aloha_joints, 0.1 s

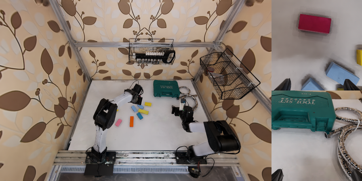R joints 5 86 18 41 7 2, 367 -292 70, 90 -4 -44, -3 -100 2, 93. L joints -32 118 89 -38 -8 -15, 426 74 66, 41 -8 -91, -24 -97 -2, 74. Camera -127 59 889, 63 1 -77, 1 -100 -1
[-0.551, 2.065, 1.559, -0.657, -0.138, -0.269, 0.80, 0.090, 1.499, 0.320, 0.724, 0.123, 0.027, 1.00]

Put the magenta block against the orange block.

[-0.516, 2.183, 1.720, -0.694, -0.079, -0.183, 0.86, 0.090, 1.499, 0.320, 0.724, 0.123, 0.027, 1.00]
